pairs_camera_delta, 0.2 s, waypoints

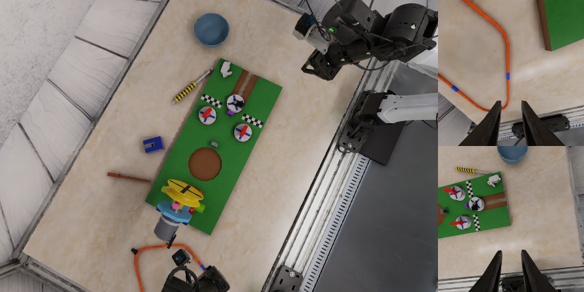R 235 -213 683, -35 -5 93, 61 -77 19, 32. L -33 361 718, -2 13 99, 76 -64 10, 31. Camera 845, 0 -13 -99

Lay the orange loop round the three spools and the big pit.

R: position x=+4 y=-2 z=+0 rotation rx=+0.5 ry=-1.5 rz=+0.3 | L: position x=-10 y=-1 z=+8 rotation rx=+0.0 ry=+0.4 rz=+0.5 grip=+1
